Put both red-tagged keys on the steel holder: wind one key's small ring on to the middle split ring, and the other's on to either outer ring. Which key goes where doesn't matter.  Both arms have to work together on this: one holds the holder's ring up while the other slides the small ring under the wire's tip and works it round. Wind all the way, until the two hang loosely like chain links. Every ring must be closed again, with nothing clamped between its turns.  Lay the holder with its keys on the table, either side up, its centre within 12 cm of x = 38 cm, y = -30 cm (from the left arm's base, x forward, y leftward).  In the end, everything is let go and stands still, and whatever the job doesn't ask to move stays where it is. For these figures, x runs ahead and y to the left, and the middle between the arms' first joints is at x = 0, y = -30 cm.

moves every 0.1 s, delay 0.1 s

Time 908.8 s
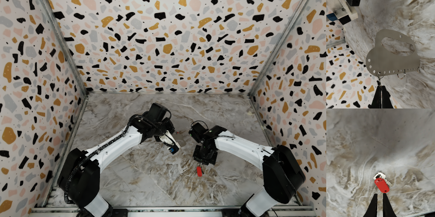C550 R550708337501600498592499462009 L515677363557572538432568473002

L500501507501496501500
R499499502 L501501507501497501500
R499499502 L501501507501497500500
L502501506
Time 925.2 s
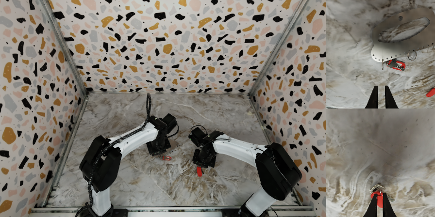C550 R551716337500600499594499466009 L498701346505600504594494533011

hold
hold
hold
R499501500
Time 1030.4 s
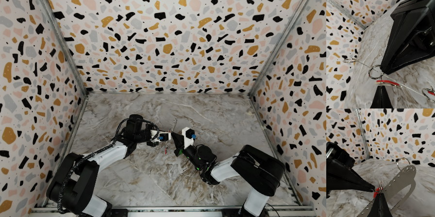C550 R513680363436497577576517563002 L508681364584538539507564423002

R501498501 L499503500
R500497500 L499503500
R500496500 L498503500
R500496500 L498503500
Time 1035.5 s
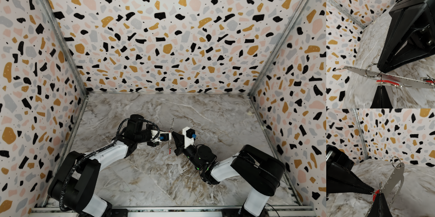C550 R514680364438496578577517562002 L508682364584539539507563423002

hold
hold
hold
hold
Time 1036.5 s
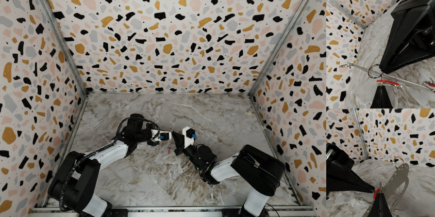C550 R514680364438496578577517562002 L508681365584539539507563423002

L499499501
L499498502
L499498502
L500498502
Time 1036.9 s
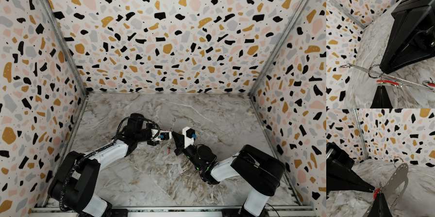C550 R514680364438496578577517562002 L508681365583539539506563423002

L500498502
L500498502
L500498502
L500498502
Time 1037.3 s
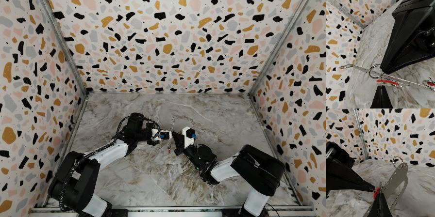C550 R514680364438496578577517562002 L508681365583540538506562422002

L500498502
L500498502
L500498502
L500498501
L500499501
hold
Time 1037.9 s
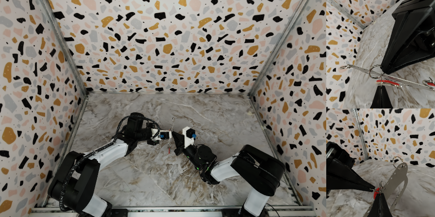C550 R514680364438496578577517562002 L508680365584539538506563422002

hold
L501499502
L501499502
L501499503
L501499503
L500499503
L500498503
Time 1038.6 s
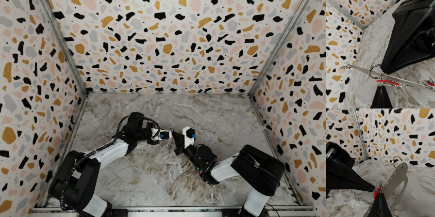C550 R514680364438496579577517561002 L509680365584539537506563422002

L500498503
L500498504
L500498503
R499501498 L500498503
R499501498 L500498503
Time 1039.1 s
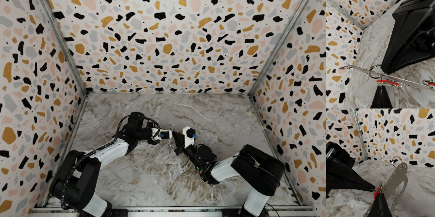C550 R514680364439496579577517561002 L509680366584539537505562422002

R499501498 L499498503
R499501498 L499498503
R499501498 L499498502
R499501498 L499499502
R499501498 L499499502
R499501498 L499499502
R499501498 L499499502
R499501498 L500499502
R499501498 L499499502
R499501498 L500499502
R499501498 L500499502
R499501498 L500499502
R499501498 L500498503
R499501498 L500498505
R499501498 L501498506
R499501498 L500498505
R498501498 L500499504
R497501498 L500499503
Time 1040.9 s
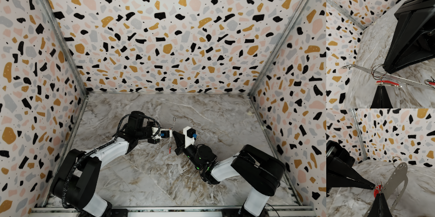C550 R515680365439497579578517560002 L509679367584539538506563422002

R497499498
R496498498 L500503500
R496498498 L500503500
R496498498 L501503500
R497498498 L500503500
R496498498500498501500 L499504500501500502500
R496498497500497502500 L499506500501500504500
R495498497498496504500 L498507499504500507500
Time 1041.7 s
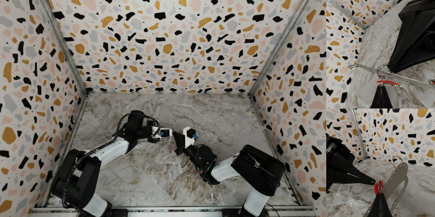C550 R515680365439497579578517560002 L509679367584539538506564423002

R495497496497494506500 L497507498505499510500
R494497495495492508500 L495508498507499515500
R493497494495491510500 L493508497509499518500
R493496492494489511500 L493507495510500521500
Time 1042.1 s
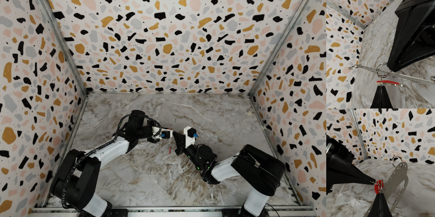C550 R515681365438498578576523561002 L508679368581543541499570428002

R493496491493489512500 L493506492510501523500
R493495491493488513500 L494506492510503523500
R493494491493488513500 L493505491510504523500
R493493491493488513500 L494504491509506523500
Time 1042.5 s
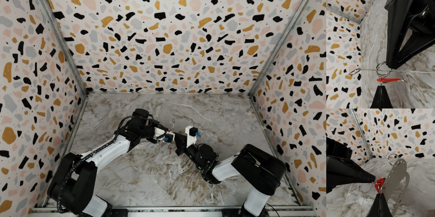C550 R514682364433498575569535563002 L508679367572553544483576437002

R494493492493489513500 L494504490508507523500
R495492492494489512500 L495502491507508521500
R496492493495490512500 L496503491506508519500
R496493494496492510500 L497503492504507516500
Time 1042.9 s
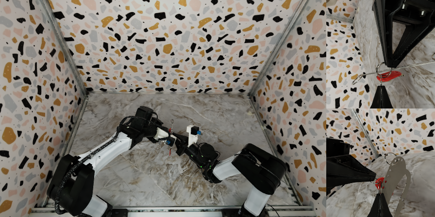C550 R514682363429498570561547564002 L508677366565562544464576446002

R497494495497493508500 L499503493503506513500
R498496496498495506500 L500503495501505509500
R499497498500496504500 L501504496501504505500
R500497499501497503500 L501506497499502503500
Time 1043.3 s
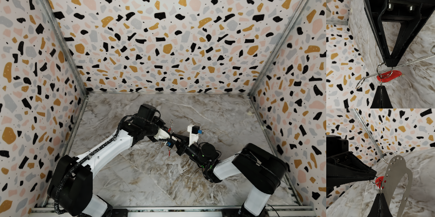C550 R513681362426497567556553564002 L508676366561566544455575451002

R500497499501498502500 L501506497
R500497499501498502500 L501506497
R500497499501498502500 L501506497
R501497499502498502500 L501506497
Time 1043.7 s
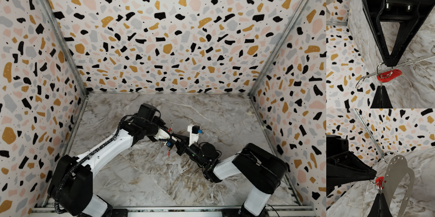C550 R513681362425497567555553564002 L508676366561566544454574451002

R500497499 L501506497
R500497499 L501506497
R500497499 L501506497
R500497499 L501506497
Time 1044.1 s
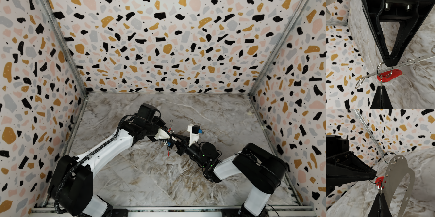C550 R513681362425496566555554564002 L508675366561566544454574452002

R500497499501498503500 L499508496498501503500
R499497498500498504500 L498509496498500505500
R498497496498496505500 L497511494498500508500
R498498495497495506500 L495513493497500511500
R497498494495492508500 L494514492496500514500
R497498493494491509500 L493515491496500516500
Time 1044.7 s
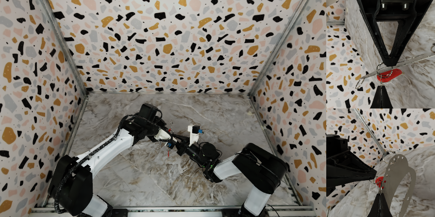C550 R512681361423496564550558564002 L507676365556570544449571452002

R497499493492490510500 L492515489495500518500
R497499491491489510500 L491515488494501519500
R497499492491489510500 L491515488494501520500
R497500492490489510500 L491515487493502519500
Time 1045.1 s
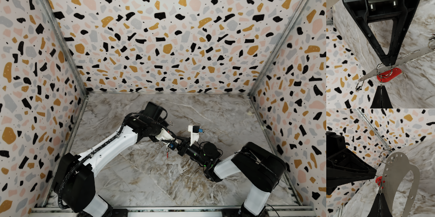C550 R512681359418496558540568561002 L507676363545579542438562451002

R497501492490489510500 L491516487492502519500
R498501492490490510500 L491515487492503519500
R498500493490490509500 L492514487491504518500
R499499494490491509500 L492513488491504517500
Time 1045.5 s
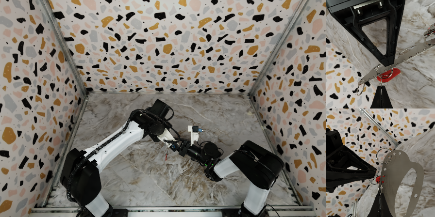C550 R510683357413496550528578556002 L507677361533587537428549450002

R500499495490492508500 L492511489491504515500
R500499497491493507500 L493511490492504513500
R500499499493494506500 L495510491493503511500
R501499500495495505500 L496509492494503509500
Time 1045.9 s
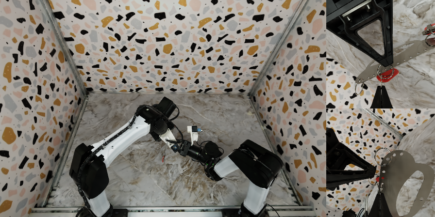C550 R510683355410496543519585548002 L507677360525592530421537451002

R501499502497497504500 L497508495495502507500
R501499504499499503500 L498506497497501504500
R501498505 L498505497498501503500
R501498506502501502500 L498505498
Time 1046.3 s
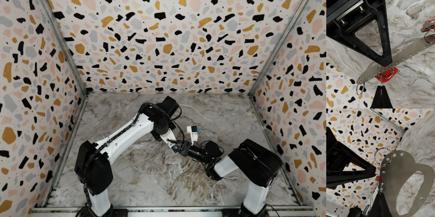C550 R510684354409496540516588545002 L507678359522594527419533451002

R502497506502502502500 L498505498
R502497507502502502500 L498505499
R502497506502502502500 L498505498
R502497506502502502500 L499505498
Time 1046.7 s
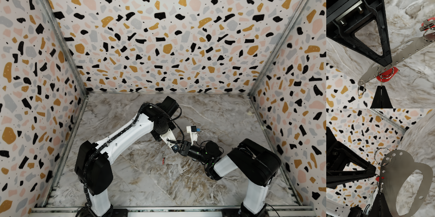C550 R509684354408495539515588546002 L506678359521594528419532451002

R503497505502503501500 L499504498
R503496504502503501500 L500504497
R503495504502503501500 L500503497
R503495504502503501500 L500503497
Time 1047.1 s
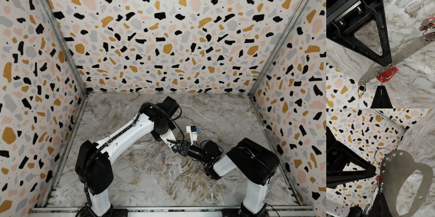C550 R509684354408495539515588546002 L506678360520594528419532451002

R503495504502503501500 L499503497
R503495504502503501500 L499503497
R503495503502503501500 L499503497
R502496503502502501500 L498503497
R502496502 L498503497
R502496502 L498503496
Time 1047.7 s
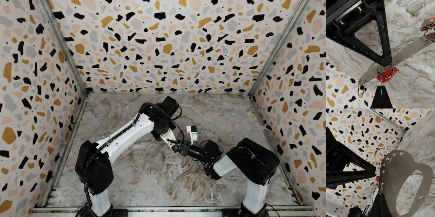C550 R510684355409495540515588546002 L507678360521594528419533452002

R502496502 L498503496
R502496502 L498503496
R502496501 L497503497
R502496501 L497503496
R501496501 L497503496
R501496501 L498503496
R501496500 L498503496
R501496500 L498502497
R501496500 L498502497
R500495500 L498501497
R500495499 L498501497
R500495499 L499501498
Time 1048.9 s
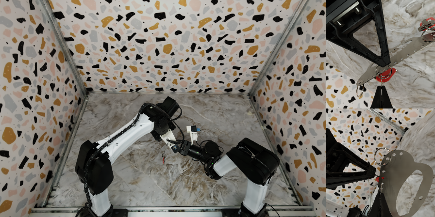C550 R510684355409495540516588546002 L506679360520594528419532451002

R501495500 L499501498
R501495500
R500495499
R499495498500499502500 L499501498499500501500
R500495498499499503500 L497501497498500503500
R500496498497497503500 L496502497497499505500
R500496498495496504500 L496501498497499507500
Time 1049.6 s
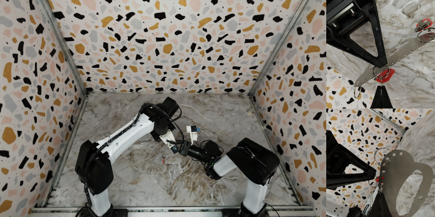C550 R510684354408495539515588545002 L505680358518595525418529451002

R499496498493494505500 L497499500497499509500
R498495497491493506500 L497498501498499511500
R498496497489492507500 L497498501497499512500
R496496497488491507500 L496498501497499513500
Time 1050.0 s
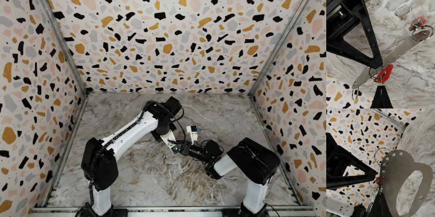C550 R510685354407496536511592538002 L505680358510597520416520450002

R496496498487490507500 L495498502497500513500
R495497498487490507500 L495499502497500513500
R494498498487489506500 L495500501496501513500
R494499498487489506500 L495501501496501513500
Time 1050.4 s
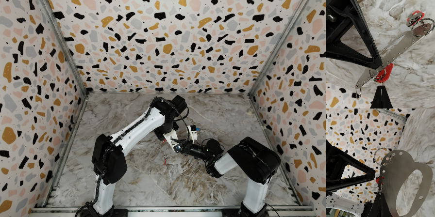C550 R510685353405496531504596527002 L506680358501599515414509450002

R495500499487490505500 L495501501496502512500
R495499498488490505500 L495501501496502511500
R495499499489490505500 L496501501496503510500
R495500499489491504500 L496501502496503509500
